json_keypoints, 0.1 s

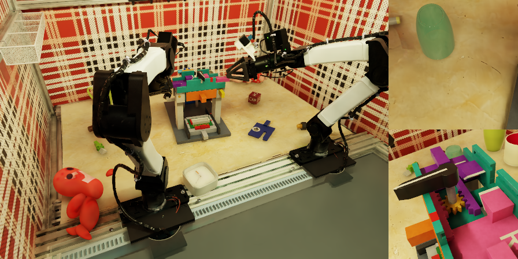R 270 -77 251, 42 85 -31, 87 -48 -12, 46. L 282 224 229, 69 12 -71, 14 -99 -2, 45. Camera -517 394 640, 75 -32 -58, -39 -92 0
{"right": {"points": [218.9, -179.0, 288.3, 241.1, -61.2, 254.9, 298.5, -92.6, 247.3]}, "left": {"points": [198.9, 210.3, 314.6, 286.4, 192.4, 228.2, 277.1, 256.6, 229.8]}}

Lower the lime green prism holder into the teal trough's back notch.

{"right": {"points": [218.6, -178.9, 288.2, 240.8, -61.1, 254.7, 298.2, -92.5, 247.1]}, "left": {"points": [204.7, 237.7, 288.9, 294.2, 219.1, 204.0, 283.3, 286.3, 205.0]}}
